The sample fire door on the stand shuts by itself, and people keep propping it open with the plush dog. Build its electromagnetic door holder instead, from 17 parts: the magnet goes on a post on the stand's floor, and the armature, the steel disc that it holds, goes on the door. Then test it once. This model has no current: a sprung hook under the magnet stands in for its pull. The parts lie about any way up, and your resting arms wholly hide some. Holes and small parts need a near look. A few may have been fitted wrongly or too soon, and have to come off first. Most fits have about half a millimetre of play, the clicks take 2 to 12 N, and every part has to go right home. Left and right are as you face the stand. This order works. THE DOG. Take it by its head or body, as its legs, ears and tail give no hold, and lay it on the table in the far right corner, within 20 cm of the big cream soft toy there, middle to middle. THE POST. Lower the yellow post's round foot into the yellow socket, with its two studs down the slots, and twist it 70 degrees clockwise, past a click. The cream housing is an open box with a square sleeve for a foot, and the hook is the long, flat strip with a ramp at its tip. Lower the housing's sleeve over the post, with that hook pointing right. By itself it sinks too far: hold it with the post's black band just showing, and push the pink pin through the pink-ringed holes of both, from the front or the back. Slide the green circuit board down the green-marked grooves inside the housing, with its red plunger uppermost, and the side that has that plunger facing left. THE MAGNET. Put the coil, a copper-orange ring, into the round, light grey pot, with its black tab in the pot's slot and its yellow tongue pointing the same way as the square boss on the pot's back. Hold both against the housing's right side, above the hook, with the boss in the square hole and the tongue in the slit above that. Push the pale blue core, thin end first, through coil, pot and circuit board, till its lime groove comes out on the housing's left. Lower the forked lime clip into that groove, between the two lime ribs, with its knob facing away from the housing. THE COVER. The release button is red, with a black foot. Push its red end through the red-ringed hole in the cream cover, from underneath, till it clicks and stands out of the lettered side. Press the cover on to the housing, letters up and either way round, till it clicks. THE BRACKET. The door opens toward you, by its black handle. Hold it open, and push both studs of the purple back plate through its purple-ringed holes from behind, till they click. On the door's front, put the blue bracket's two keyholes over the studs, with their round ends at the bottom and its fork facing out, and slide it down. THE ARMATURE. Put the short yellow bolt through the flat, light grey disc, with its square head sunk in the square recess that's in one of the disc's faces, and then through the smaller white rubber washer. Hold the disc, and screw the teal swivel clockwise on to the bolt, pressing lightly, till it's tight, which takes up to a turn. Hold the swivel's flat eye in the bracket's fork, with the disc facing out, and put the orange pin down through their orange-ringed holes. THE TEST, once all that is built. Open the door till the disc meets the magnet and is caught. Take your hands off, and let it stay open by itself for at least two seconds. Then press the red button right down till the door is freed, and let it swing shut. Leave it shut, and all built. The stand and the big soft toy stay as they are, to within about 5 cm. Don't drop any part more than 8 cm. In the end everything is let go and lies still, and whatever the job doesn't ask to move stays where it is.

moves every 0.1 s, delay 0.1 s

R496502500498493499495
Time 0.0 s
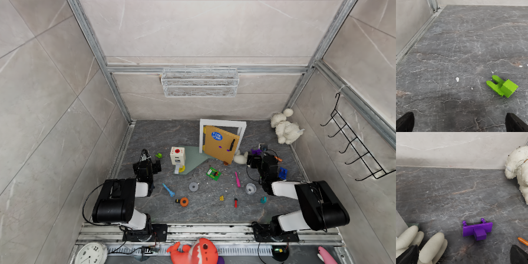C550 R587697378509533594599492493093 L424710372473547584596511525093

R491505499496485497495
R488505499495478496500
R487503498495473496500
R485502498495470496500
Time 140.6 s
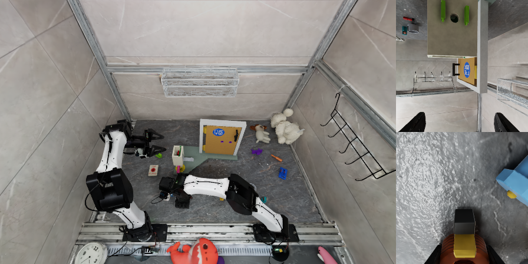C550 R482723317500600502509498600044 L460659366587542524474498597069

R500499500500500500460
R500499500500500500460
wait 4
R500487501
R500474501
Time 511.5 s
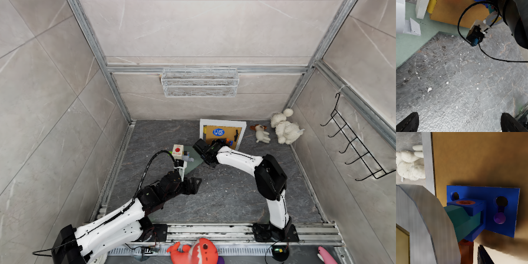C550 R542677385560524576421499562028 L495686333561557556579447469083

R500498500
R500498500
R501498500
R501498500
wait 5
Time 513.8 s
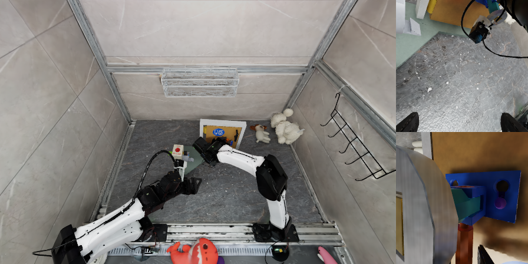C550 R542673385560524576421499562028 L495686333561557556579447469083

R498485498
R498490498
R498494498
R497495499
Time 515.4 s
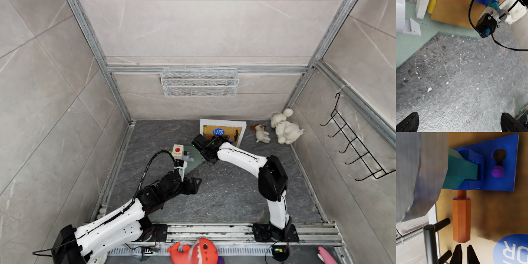C550 R541668385560524577421498562008 L495686333561557556579447469083

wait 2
R500502501
R500504501
R500506500
R501509500
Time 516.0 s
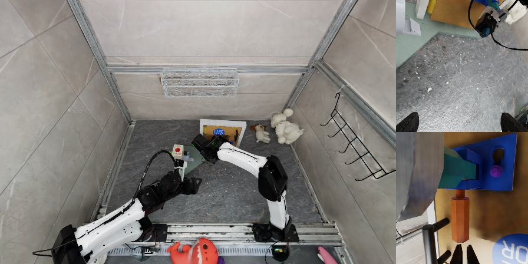C550 R541668385559524577421497562007 L495686333561557556579447469083

R501512500
R501515499
R502516499
R502517499
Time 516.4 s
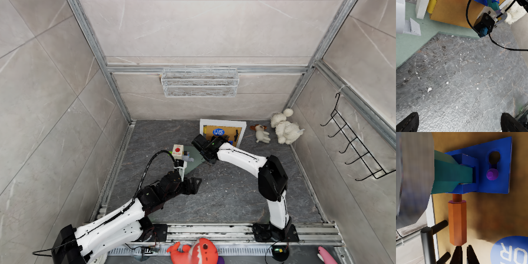C550 R541669385559524577421496562007 L495686333561557556579447469083

R502517499
R502518499
R501517499
R501518499497500498500
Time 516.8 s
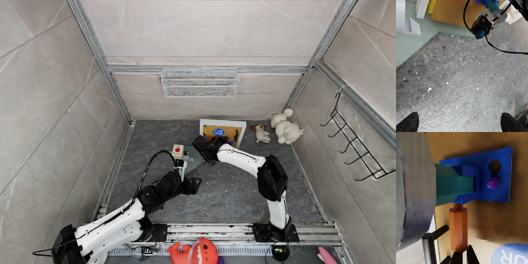C550 R541671385559523577422496562007 L495686333561557556579447469083

R501516499497500498500
R501516499497500498500
R501516499497500498500
R501516499497500498500
R501516499497500498500
R501516499497500498500
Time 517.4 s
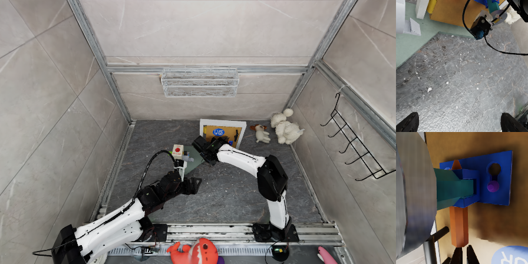C550 R541671385559523577422496562007 L495686333561557556579447469083

R501514500497500498500
R500511500
R500510500
R500510500
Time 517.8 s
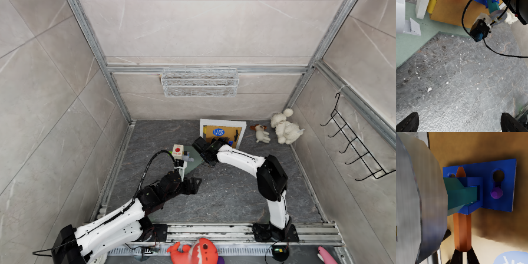C550 R541672385560522577422497562007 L495686333561557556579447469083

R500509500
R500509500
R500509500497499500500
R500500500500500500500
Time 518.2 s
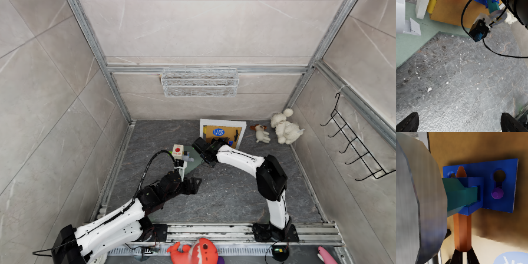C550 R541672385560521577422497562007 L495686333561557556579447469083

hold
hold
hold
R500493494498501498500
R500485488497501496500
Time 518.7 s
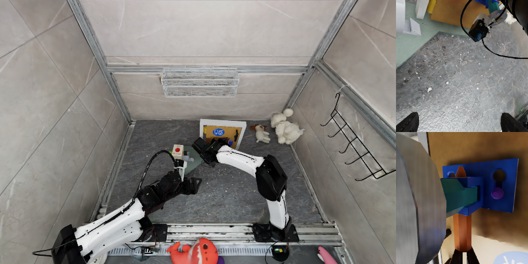C550 R541672385561520577422496562007 L495686333561557556579447469083

R495477484498501497500
R490469480
R495461478502501502500
R504456477504502505500
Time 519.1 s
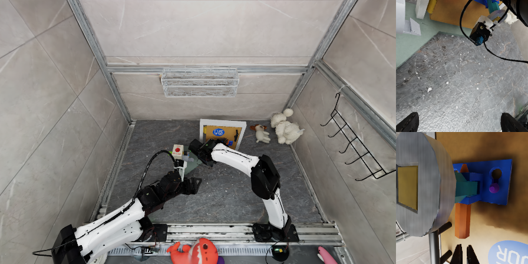C550 R538670382561523576422501563007 L495686333561557556579447469083

R525461478504504505500
R539464481504506504500
R545464482504506505500
R549457482506506507500
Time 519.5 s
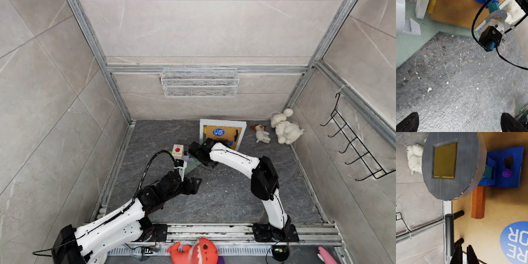C550 R542667376564525573424501565007 L495686333561557556579447469083

R550455482507506508500
R547457482507506507500
R545460482508506508500 L508492508502498501460
R545463482508506508500 L515485517505496503460
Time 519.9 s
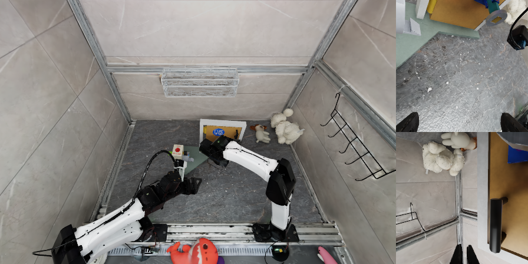C550 R555660371567528568429496571007 L495686333560557556579447469075

R544465483508506508500 L519477523507495503466
R544464483508506508500 L523475527508494505488
R544465483507506507500 L523477527507494508493
R543467483506506506500 L524479526507495510500
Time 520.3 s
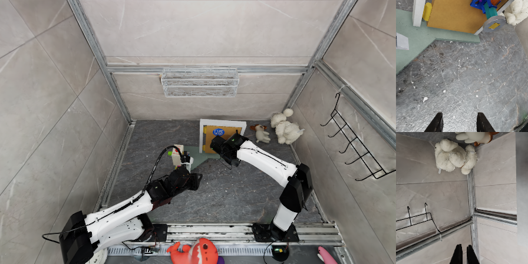C550 R568655367570532564435490576007 L502683338556559558582453469033

R544468482506506506500 L524482526506495512500
R545468481506506506500 L521486525505495513500
R544470481506506506500 L520488524505495514500
R544469482507506507500 L520488524505495514500
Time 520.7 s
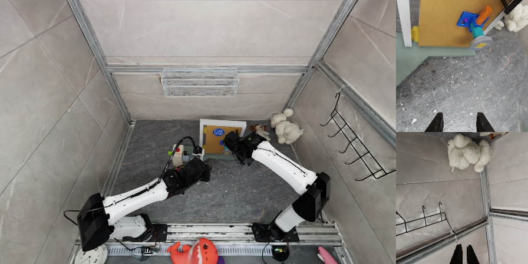C550 R581650362573536558442486581007 L513676346550560563587461468033

R544471482508507507500 L520488523504495515500
R542472483508507507500 L519488523504495515500
R543473482508507507500 L518489522504495516500
R543474482509508508500 L517491522504495517500
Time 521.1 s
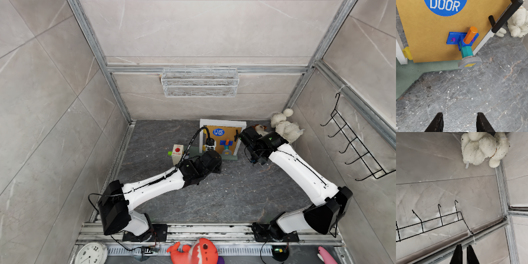C550 R594646357575540552451481585007 L524670354542562566591471469033

R542475483509508508500 L516492521504495517500
R542475483511509508500 L517492521503495517500
R542477483511510509500 L517492521503495518500
R538478484512510508500 L515493520503495518500
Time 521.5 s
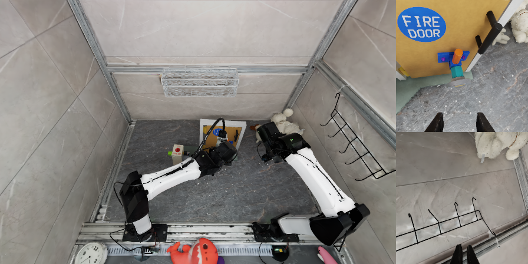C550 R608643353577545544464474590007 L534665362534562570594482470033

R535478485513510508500 L515494520503496517500
R533477487515511508500 L514496519503496516500
R531476488516511508500 L514496519503496515500
R531478489518514509500 L511500523503496512500
